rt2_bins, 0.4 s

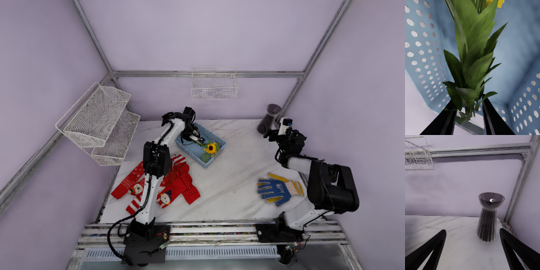R 489 -362 211, 100 9 -5, 9 -100 -1, 91. L 514 109 80, 25 -22 -94, -72 61 -33, 36. Camera -55 56 795, 63 -1 -77, -1 -100 1

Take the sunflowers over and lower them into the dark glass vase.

0 97 180 181 130 145 149 1 118 112 180 72 134 159 255
